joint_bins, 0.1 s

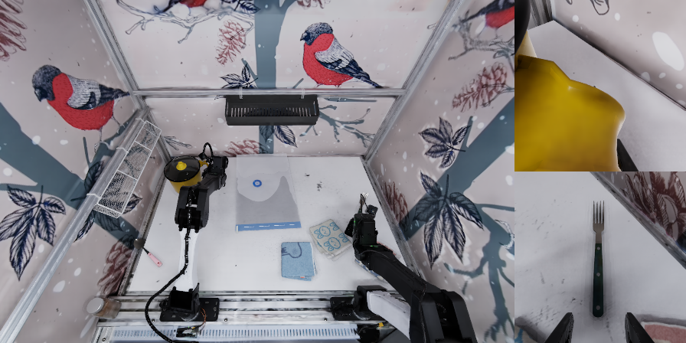R joints 1 62 19 4 26 19, 290 -369 80, 70 -41 -59, -50 -86 1, 42. L joints -6 142 104 -1 -33 -35, 627 319 44, 70 47 -53, 63 -77 15, 23. Camera -98 64 897, 64 0 -77, -1 -100 0

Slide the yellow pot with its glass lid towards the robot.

128 128 128 128 128 128 117 128 126 127 127 128 128 0
